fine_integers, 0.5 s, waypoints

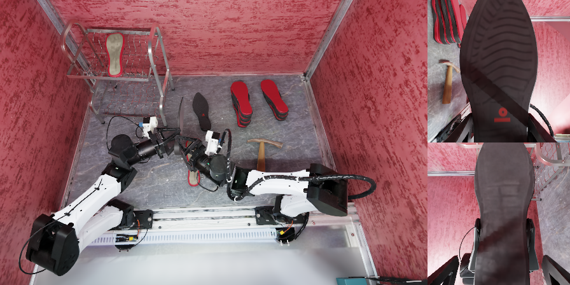R 199 69 265, 67 75 -1, -1 -1 -100, 94. L 241 83 260, 45 -89 0, 0 0 100, 58. Camera -148 -24 955, 46 -2 -89, -4 -100 1
19890,6916,26469,-15079,5752,-5691,9440,24079,8284,25963,15434,3595,3665,5765

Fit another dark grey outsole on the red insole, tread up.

19182,-4395,23203,-17601,5497,-7815,9500,23452,9915,19184,19269,6037,3972,3101
